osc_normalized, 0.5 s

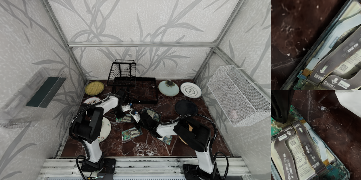R 309 121 19, 50 70 -51, 81 -58 0, 0. L 321 221 26, 3 -1 -100, -83 -56 -2, 0. Camera -42 80 795, 64 4 -77, 6 -100 0

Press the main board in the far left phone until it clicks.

[0.000, 0.000, 0.000, 0.000, 0.000, 0.000, 1.00, -0.043, 0.015, -0.035, 0.016, 0.050, 0.010, 1.00]
